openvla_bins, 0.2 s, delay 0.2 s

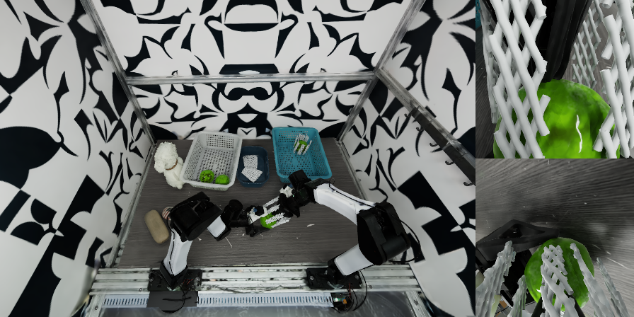R 164 237 869, -60 57 56, 78 56 28, 17. L 123 282 904, 93 12 34, 13 77 -63, 69. Camera 907, 0 -63 -78

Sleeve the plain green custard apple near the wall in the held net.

128 128 128 128 129 128 51 128 128 128 128 128 128 164
